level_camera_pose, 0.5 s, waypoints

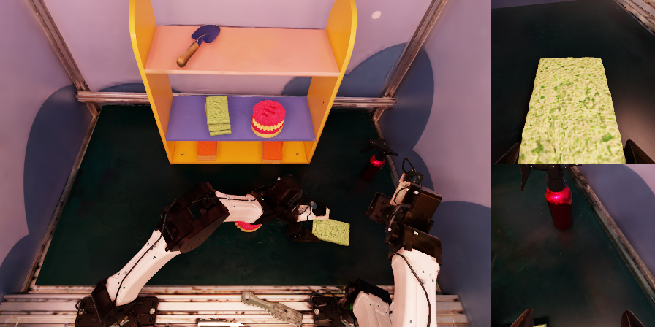R 410 693 348, 30 67 68, 91 1 -41, 71. L 247 845 341, 86 46 -22, -25 0 -97, 78. Camera 857, 2 82 57, 100 -3 0
R602673337530567568591501459071 L562711335586546478475500403078

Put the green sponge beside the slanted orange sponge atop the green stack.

R602673337530567568591501459070 L561710335585548479477498403044
